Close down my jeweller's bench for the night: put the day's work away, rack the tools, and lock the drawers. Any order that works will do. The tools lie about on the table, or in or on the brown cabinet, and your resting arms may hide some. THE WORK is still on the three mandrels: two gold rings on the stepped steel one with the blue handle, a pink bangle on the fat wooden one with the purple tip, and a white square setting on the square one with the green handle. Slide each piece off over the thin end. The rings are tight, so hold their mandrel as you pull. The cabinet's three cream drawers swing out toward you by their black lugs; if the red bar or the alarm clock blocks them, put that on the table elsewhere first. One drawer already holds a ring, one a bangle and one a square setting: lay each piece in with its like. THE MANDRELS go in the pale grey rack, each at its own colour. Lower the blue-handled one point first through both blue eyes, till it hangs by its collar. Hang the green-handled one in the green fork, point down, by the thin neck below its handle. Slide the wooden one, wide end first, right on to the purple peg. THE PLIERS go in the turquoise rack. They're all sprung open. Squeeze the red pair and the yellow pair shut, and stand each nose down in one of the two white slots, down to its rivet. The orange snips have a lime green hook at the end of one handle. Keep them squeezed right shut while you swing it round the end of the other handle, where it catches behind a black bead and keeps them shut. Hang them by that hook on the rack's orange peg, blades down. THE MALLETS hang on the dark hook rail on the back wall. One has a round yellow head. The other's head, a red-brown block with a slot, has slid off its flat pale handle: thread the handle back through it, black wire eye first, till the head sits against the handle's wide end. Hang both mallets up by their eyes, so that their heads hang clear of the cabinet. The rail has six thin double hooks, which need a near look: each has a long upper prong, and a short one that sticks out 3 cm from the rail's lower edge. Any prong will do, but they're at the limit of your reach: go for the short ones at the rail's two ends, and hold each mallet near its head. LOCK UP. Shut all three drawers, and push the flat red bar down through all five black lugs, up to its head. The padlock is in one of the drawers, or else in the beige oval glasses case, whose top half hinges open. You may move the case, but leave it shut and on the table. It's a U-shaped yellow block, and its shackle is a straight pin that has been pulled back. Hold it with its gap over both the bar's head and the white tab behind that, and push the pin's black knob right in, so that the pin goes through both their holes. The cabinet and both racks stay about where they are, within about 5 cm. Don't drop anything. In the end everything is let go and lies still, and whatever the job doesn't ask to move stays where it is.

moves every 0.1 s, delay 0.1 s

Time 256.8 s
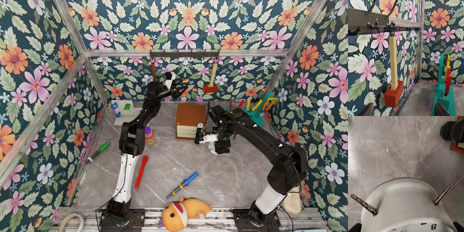C550 R559688356501600508505492600086 L516653434591485539539501408060

R543493500499512501490
R541495502499512501490
R538501507500512502490
R534505512500512502490
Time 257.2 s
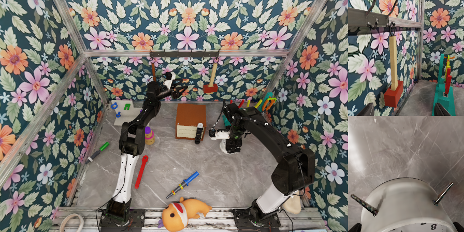C550 R574690358503600503520496598086 L516653434591485539539501408060

R530509516501512502490
R525516522501511501490
R520523526500511501490
R518526528500511501490
